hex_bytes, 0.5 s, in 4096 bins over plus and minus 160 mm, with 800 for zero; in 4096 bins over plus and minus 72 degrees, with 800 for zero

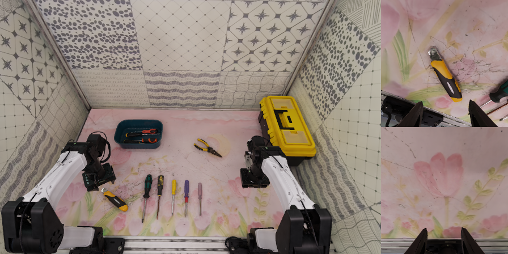R 254 789 328, 0 100 0, 100 0 0, 45. L -342 792 330, 0 100 -4, 87 3 50, 59. Camera 902, 1 78 63, 100 -1 0

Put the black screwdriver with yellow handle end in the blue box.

80080080080080080083F8017FE8007FE8058035C2
